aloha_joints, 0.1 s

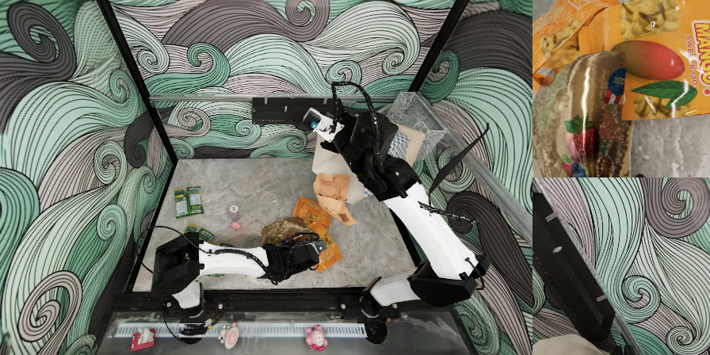R joints 36 83 109 -28 26 -60, 361 -117 548, 98 19 -3, 12 -47 87, 3. L joints -77 93 57 -19 -30 4, 163 -62 120, 59 -38 -71, -80 -41 -44, 14. Camera -153 60 887, 65 0 -76, 0 -100 0
[-1.347, 1.618, 0.992, -0.334, -0.527, 0.063, 0.15, 0.633, 1.448, 1.894, -0.484, 0.451, -1.043, 0.04]

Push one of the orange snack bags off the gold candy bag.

[-1.368, 1.746, 1.170, -0.499, -0.608, -0.164, 0.13, 0.633, 1.448, 1.894, -0.484, 0.451, -1.043, 0.00]
